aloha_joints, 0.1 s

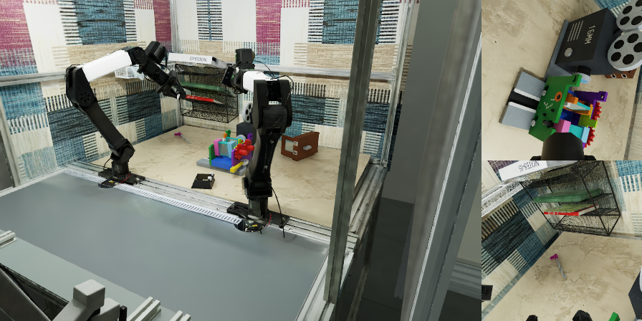R joints 42 64 66 -11 -3 24, 292 -44 372, 70 69 -18, 58 -69 -43, 28. L joints -18 60 78 -60 11 -53, 263 188 305, 61 -40 -68, 27 -70 66, 25. Camera -864 -705 576, 82 44 -37, 47 -88 0
[-0.311, 1.055, 1.354, -1.052, 0.199, -0.921, 0.27, 0.730, 1.120, 1.146, -0.187, -0.053, 0.416, 0.30]

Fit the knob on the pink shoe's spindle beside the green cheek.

[-0.383, 1.060, 1.445, -1.001, 0.205, -1.031, 0.12, 0.730, 1.120, 1.146, -0.187, -0.053, 0.416, 0.30]
